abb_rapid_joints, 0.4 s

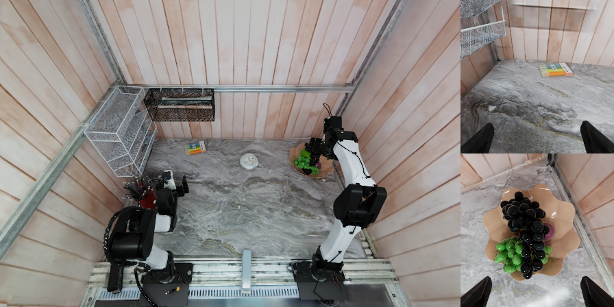R joints -7 109 108 -59 10 15, 462 -393 216, 45 -22 -86, -43 -90 0, 94. L joints 0 88 16 62 -6 -3, 380 321 119, 98 9 -20, 10 -99 4, 94. Camera -118 47 909, 64 0 -77, -1 -100 -1
T_ROB_R: MoveAbsJ [-7.3,109.1,108.2,-59.4,9.6,15.4], vmax, fine, tool0;
T_ROB_R: g_MoveTo 93.7;
T_ROB_L: MoveAbsJ [0.2,88.3,15.7,61.5,-5.6,-3.3], vmax, fine, tool0;
T_ROB_L: g_MoveTo 94.2;

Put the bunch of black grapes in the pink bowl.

Stop;
